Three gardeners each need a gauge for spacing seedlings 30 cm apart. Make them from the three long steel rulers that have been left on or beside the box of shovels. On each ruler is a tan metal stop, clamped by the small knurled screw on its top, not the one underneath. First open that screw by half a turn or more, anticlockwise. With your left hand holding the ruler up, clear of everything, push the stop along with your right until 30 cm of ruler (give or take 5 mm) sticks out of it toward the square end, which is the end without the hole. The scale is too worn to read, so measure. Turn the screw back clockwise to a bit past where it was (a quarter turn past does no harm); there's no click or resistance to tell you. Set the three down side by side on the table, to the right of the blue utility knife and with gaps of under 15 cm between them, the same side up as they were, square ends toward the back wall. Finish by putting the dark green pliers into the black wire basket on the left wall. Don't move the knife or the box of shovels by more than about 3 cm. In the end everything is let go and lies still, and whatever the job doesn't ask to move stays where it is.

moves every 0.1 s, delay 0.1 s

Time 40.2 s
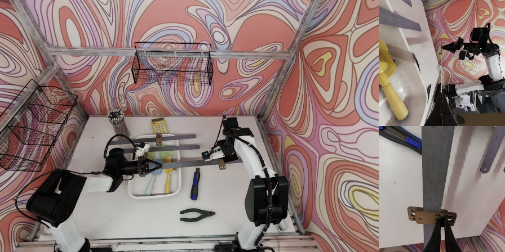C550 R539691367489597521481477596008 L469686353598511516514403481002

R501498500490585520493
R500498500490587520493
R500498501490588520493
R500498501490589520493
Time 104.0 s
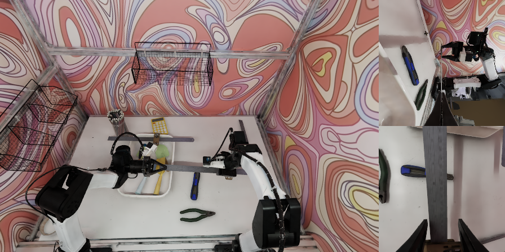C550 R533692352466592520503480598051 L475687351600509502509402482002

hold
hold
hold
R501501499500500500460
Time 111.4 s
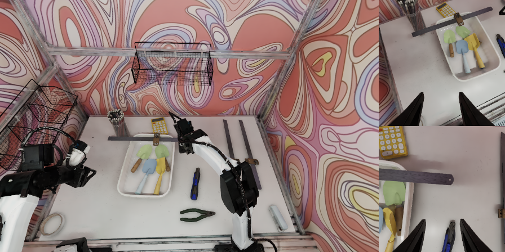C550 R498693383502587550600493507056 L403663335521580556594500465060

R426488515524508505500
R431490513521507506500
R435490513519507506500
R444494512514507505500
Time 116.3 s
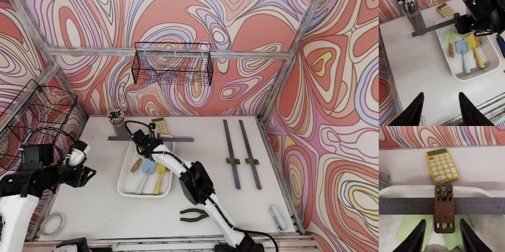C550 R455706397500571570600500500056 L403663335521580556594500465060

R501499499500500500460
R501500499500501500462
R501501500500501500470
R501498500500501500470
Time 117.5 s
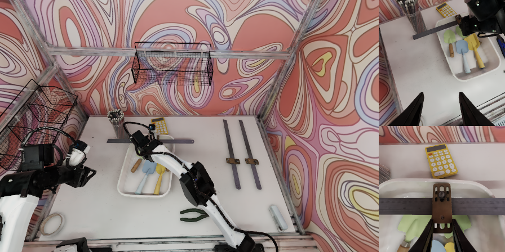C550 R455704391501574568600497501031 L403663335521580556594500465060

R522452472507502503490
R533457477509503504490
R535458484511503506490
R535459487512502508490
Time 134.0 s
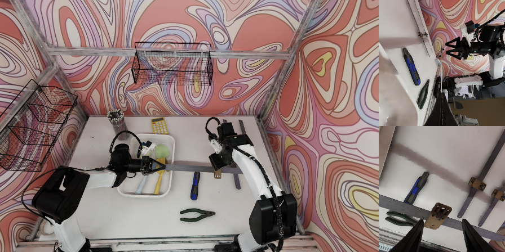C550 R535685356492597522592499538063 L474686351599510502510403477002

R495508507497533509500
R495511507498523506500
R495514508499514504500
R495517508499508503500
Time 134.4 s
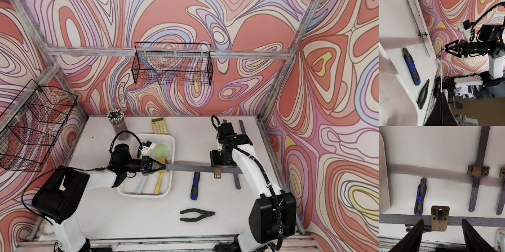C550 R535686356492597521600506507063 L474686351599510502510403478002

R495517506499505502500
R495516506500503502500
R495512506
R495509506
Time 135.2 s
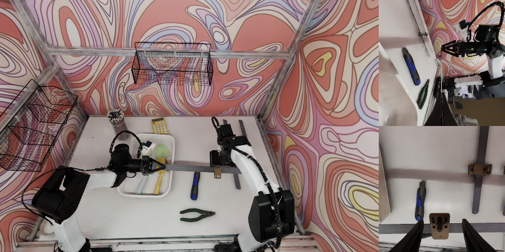C550 R534689357492597522600507502063 L474686351599510502510403478002

R496507503
R497505501
R498502500
hold
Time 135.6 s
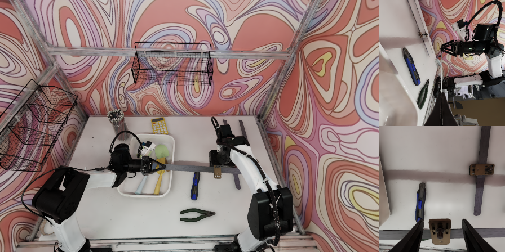C550 R534691358492597521600508501063 L474686351599510502510403478002

hold
hold
hold
R500499500499499500462
R500499499499499500462
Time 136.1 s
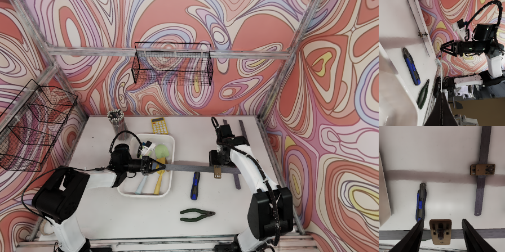C550 R534691358491597522600509500055 L474686351599510502510403478002

R500499500500499500479
R501499500500500499494
R505500500500500499494
R510501500500500499494
R520501500501499499504
R527502499
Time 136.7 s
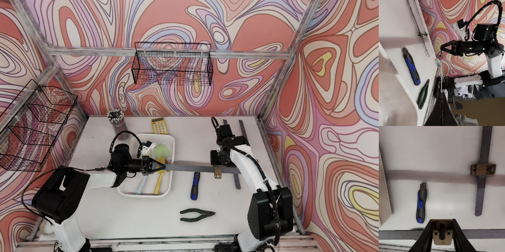C550 R534691358491597521600509501032 L474686351599510502510403478002

R530503499
R527502498
R520500498
R515499498
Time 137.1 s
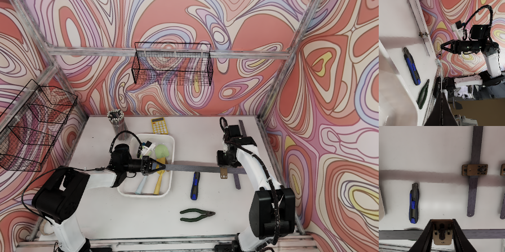C550 R541693359490597521600510501032 L474686351599510502511403479002

R511498498
R508498498
R507497498
R506497498
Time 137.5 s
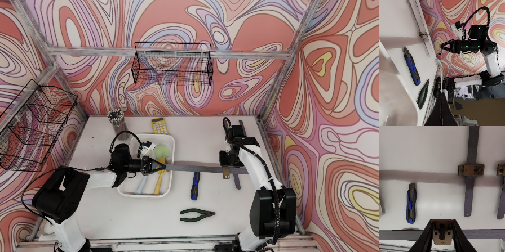C550 R543693359490597521600510501032 L474686351599510502511403479002

R506497498
R505497498
R505497498
R505497498
R503497499
R501498499
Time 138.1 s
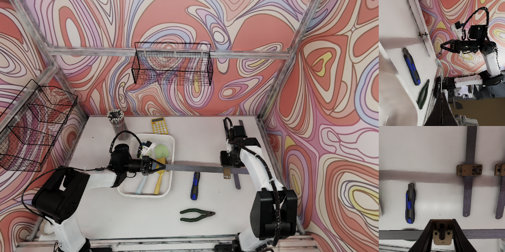C550 R544692358491597522600510501032 L474686351599510502510403478002

hold
hold
hold
hold
R500500499500499500527
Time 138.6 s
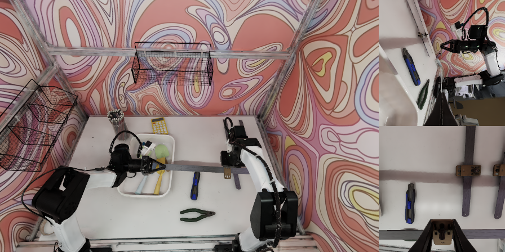C550 R545692358491597522600509501032 L474686351599510502510403477002

R500500499500499500527
R500500500500501501517
L500502501
R500496501501503501500 L500502501
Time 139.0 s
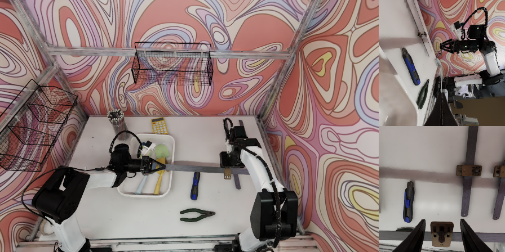C550 R545692358491597522600508505057 L474685351600510501510403477002

R500493500500503501500 L500502501
R501487498500503501500 L500502501
R501482498501503501500 L500502501
R501479499502493499500 L500502501
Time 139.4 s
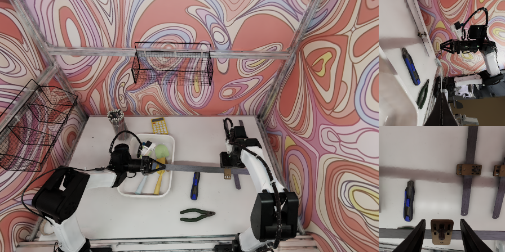C550 R545692357491597521600508505057 L474685351600510501510403477002

R502478499504482496500 L500502501
R502484499505460491500 L500502501
R501490499506442487500 L500501501
R500493499508428483500 L500502501
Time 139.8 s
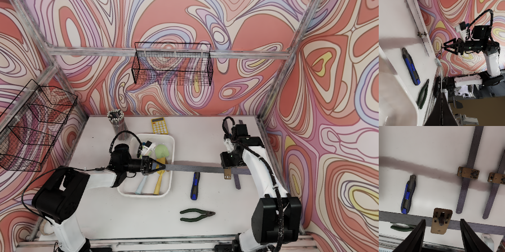C550 R545687356491597522596503527057 L474685351600510501510403477002

R500494500509421481500
R500494500510417480500
R500497499509414480500
R499500498508414479500
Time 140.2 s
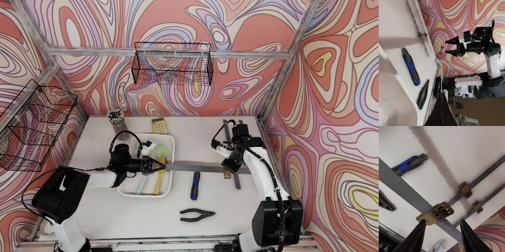C550 R546685355492597524552484584057 L474685351600510502510403477002

R499502498507414479500
R499505499506428483475
R498506500505441486475
R498509501504462491486
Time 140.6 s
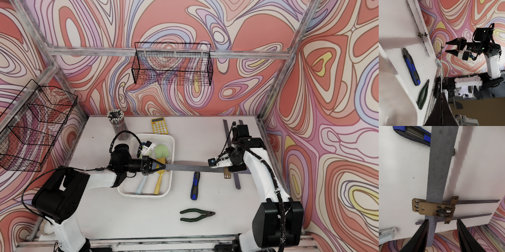C550 R546686354492597524475475594040 L474686351599510502510403477002

R497510503503478495500
R498509504502490498500
R498507505501495500500
R499505504
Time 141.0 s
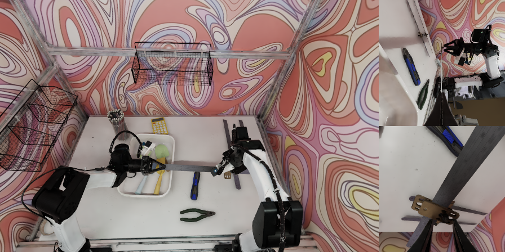C550 R546689354492597524452475584033 L474686351599510502510403477002

R498504503
R498505502
R498505501
R498505501
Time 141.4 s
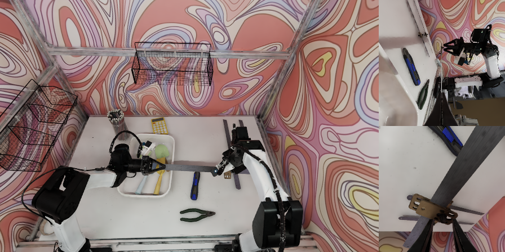C550 R546688355492596525450474582033 L474686351599510502510403477002

R498505500
R498505500
R498504500
R498504500
R498503500
R498502500
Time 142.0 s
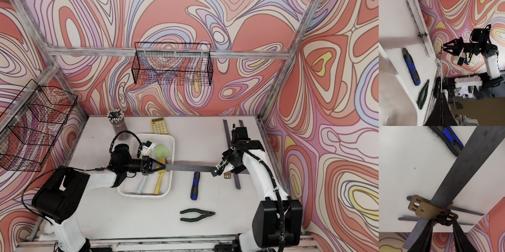C550 R545689355491597525450474583033 L474686351599510502510403477002

hold
hold
hold
hold
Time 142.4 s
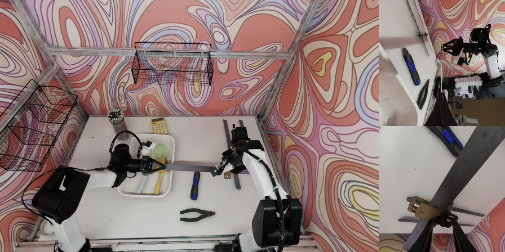C550 R545690355491597524450474583033 L474686351599510502510403478002

hold
R501500500500501500467
R502499499500501500467
R502499499500501500487
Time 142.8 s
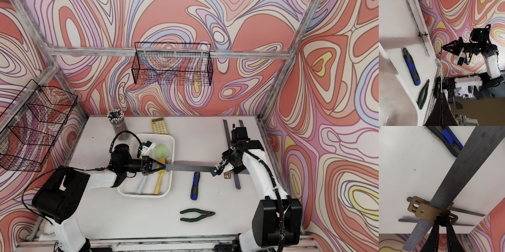C550 R545690355491597524451474583011 L474686351599510502510403478002

R501500499500500500493
R501499499500500500493
R501499499500500500493
R501499499499510502493
R501499499498520505493
R501499499496541510493
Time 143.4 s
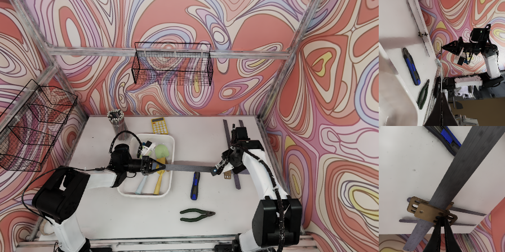C550 R545690355491597524454474585008 L474686351599510502510403478002

R501499499495558514493
R501499499493572518493
R501499499493579520493
R501499499492583521493
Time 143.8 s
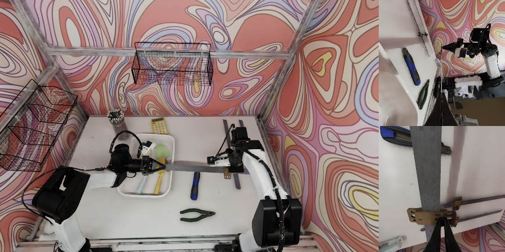C550 R545690355491597524506476597008 L474686351599510502510403478002

R500499499492585521493
R501499499492587521493
R501499499492587521493
R501499500492587521493
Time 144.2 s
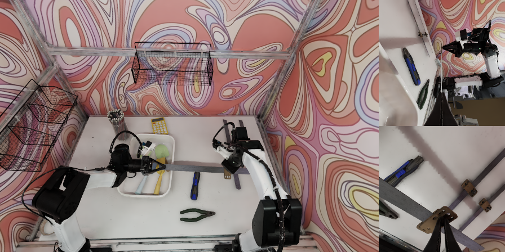C550 R545690355491597524578492562008 L474686351599510502510403478002

R501499500492587521493
R500499500492588521493
R500499500492588522493
R500499500493578519493
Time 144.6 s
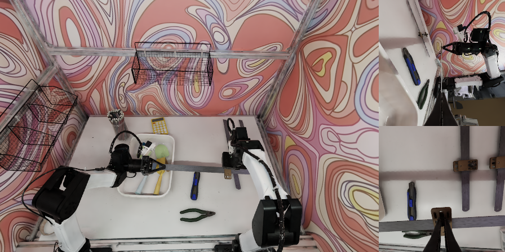C550 R545690355491597523598513484008 L474686351599510502510403478002

R500499500494567517493
R500499500496546511493
R500499500498529507493
R500499500499515504493
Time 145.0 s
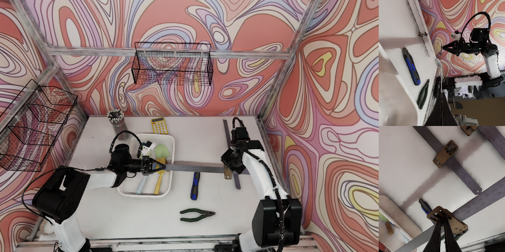C550 R546690355491597523568523431008 L474686351599510502510403478002

R500499501500508502493
R500499500500504501493
hold
hold
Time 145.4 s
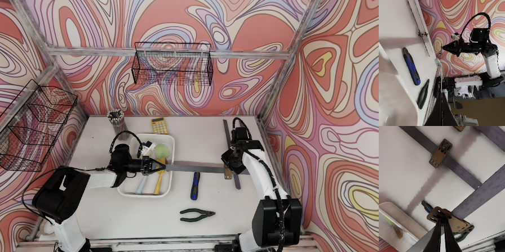C550 R546690355491597523561524424008 L474686351599510502510403478002

hold
hold
R500499501500509502493
R500499500499519505493
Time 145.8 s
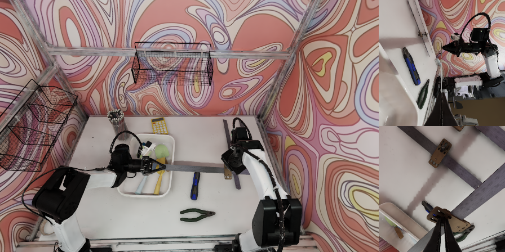C550 R546690355491597523559524423008 L474686351599510502510403478002

R500499500497541510493
R500499500495558514493
R500499500494569517493
R500499500494573518493
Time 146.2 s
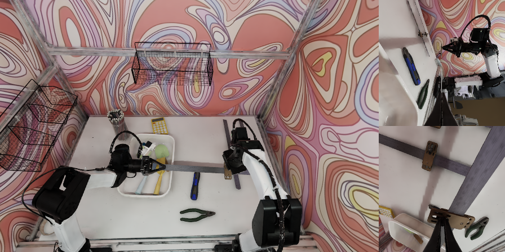C550 R546690355491597523525524406008 L474686351599510502510403478002

R500499500495560515493
R500499500496546511493
R500499500498528507493
R500499501499516504493
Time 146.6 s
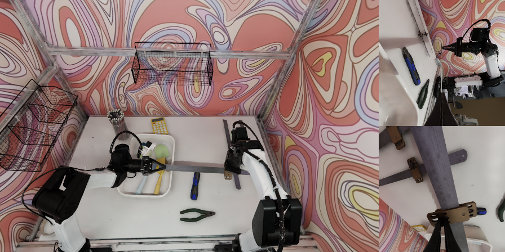C550 R546690355491597523468519407008 L474686351599510501510403478002

R500498501500508502493
R500498501501504501493
hold
hold
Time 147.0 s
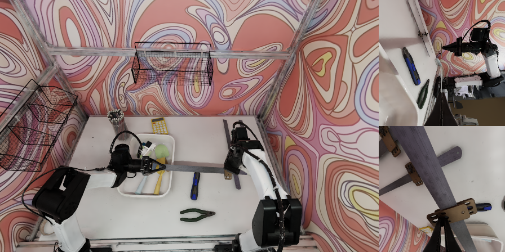C550 R546690355491597523459517411008 L474686351599510501510403478002

hold
R500498500501500500514
R500498500501499500510
R500497500501499500508
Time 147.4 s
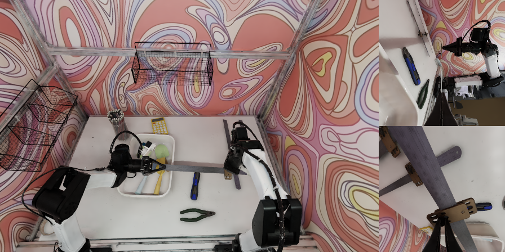C550 R545690355490597523458517411013 L474686351599510502510403478002

R502496499
R503492498
R503489497
R504483496500495497534
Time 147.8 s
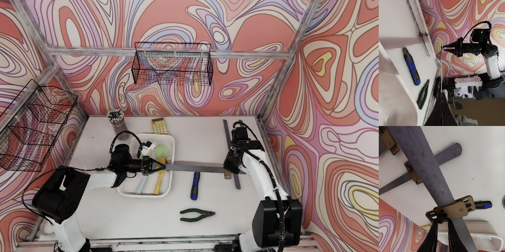C550 R545689355489596524458517411018 L474686351599510502510403478002

R504478495501491496534
R501478496504473493519
R499483494505457491500
R496490494507438488500
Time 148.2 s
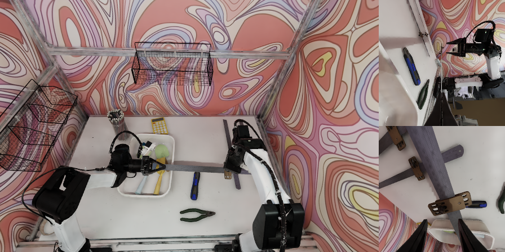C550 R545685354488596524470520407051 L474686351599510502510403478002

R493493496509427486500
R492494497513419485500
R490495498515415485500
R490496497517414484500
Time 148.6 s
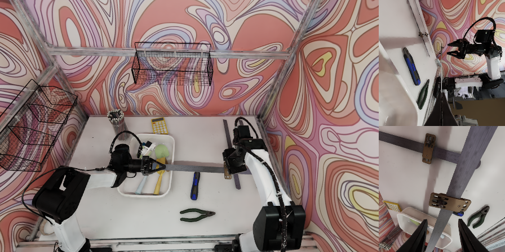C550 R543684352484596523536528411051 L474686351599510502510403478002

R489498497518413484500
R489500496519413484500
R488500497520413484500
R488500497522413485500
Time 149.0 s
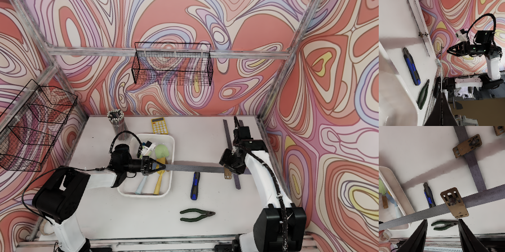C550 R540684351478595522591528470051 L474686351599510502510403478002

R487499498524413485500
R486498499527413486500
R486498500528413487500
R485498500529414487500
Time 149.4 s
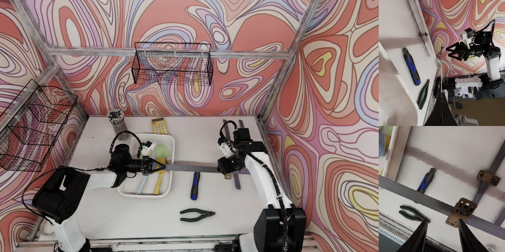C550 R538685350473594521586513550051 L474686351599510502510403478002

R484498501530415487500
R485502501526429490500
R486505502522442493500
R488510503515461496500
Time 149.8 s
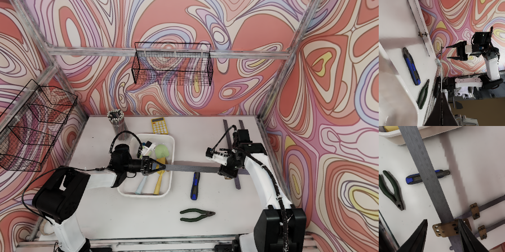C550 R535686349468592521529488595051 L474686351599510502510403478002

R489514505510476498500
R490514506506486500500
R491514506503492501500
R493511506502495502500
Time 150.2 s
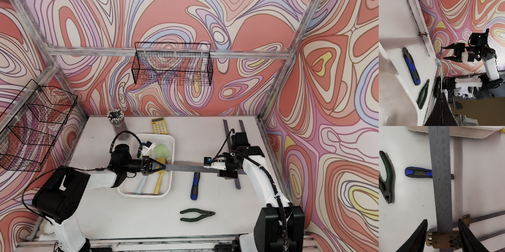C550 R534690350466591522506479598051 L474686351599510502510403478002

R493511505501496502500
R493510504500497502500
R493508503499497502500
R493507502498497502500
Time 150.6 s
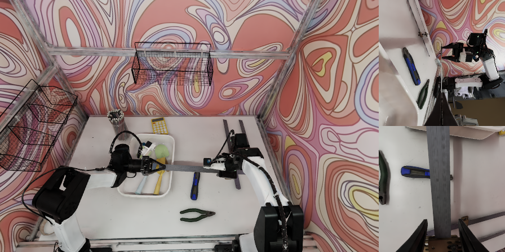C550 R533691351465591524505476597051 L474686351599510502510403478002

R494506501498497501500
R494505500498497501500
R494505500498497501500
R494505500498497501500
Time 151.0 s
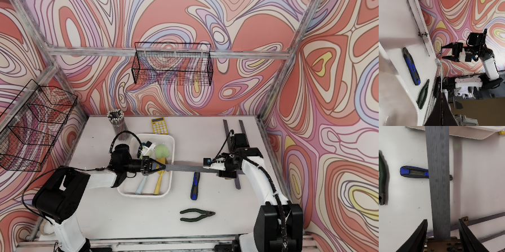C550 R533692351465591524504476597051 L474686351599510502510403478002

R495504500
R497501501
R498499501
R499498501
